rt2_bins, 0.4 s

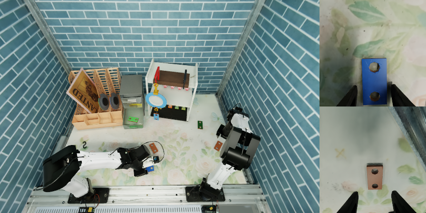R 285 -462 70, 1 -1 -100, -62 -79 0, 51. L 130 13 15, 6 -36 -93, -98 -19 1, 51. Camera -128 -60 894, 64 -1 -77, -1 -100 1

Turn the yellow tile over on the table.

0 128 128 128 127 128 128 114 129 128 128 128 128 129 113
